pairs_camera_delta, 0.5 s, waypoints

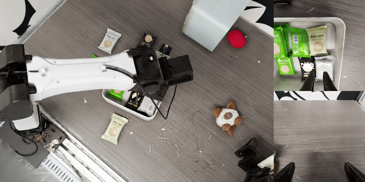R 390 183 687, 58 -51 63, 75 63 -18, 85. L 41 -12 694, 8 9 99, 90 42 -11, 14. Camera 763, 0 -24 -97

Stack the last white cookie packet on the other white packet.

R: position x=+0 y=+0 z=+0 | L: position x=+14 y=+19 z=+21 rotation rx=+1.7 ry=-0.4 rz=-2.5 grip=-5
